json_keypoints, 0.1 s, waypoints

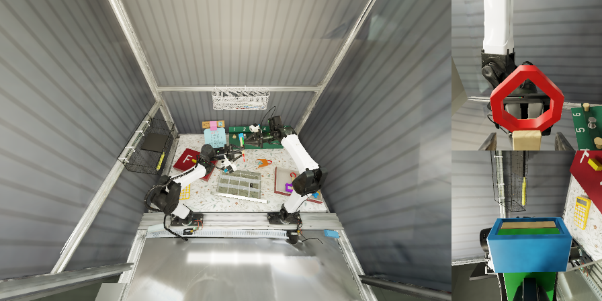R 333 -64 356, -5 98 -21, 6 -21 -98, 9. L 270 -35 348, 3 -98 18, 5 -17 -98, 46. Camera -147 49 897, 61 1 -79, -1 -100 -2
{"right": {"points": [339.2, -181.0, 381.7, 331.9, -60.8, 370.4, 333.5, -66.9, 342.2]}, "left": {"points": [266.1, 82.7, 326.7, 271.3, -41.1, 315.4, 267.9, -29.6, 380.2]}}

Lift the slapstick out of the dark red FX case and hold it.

{"right": {"points": [338.2, -180.9, 382.4, 331.0, -61.7, 366.9, 332.2, -65.8, 347.3]}, "left": {"points": [268.6, 80.6, 328.5, 273.4, -39.2, 340.5, 272.1, -35.6, 360.2]}}
